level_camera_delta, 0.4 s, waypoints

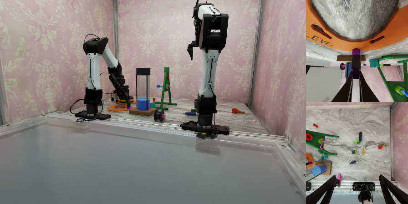R 268 -56 1024, 14 91 40, 94 1 -35, 94. L -165 202 1147, 56 74 -36, 53 1 85, 13. Camera 273, 0 19 98, 100 0 0

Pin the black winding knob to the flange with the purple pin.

R478530523511498530448 L500500500500500500514
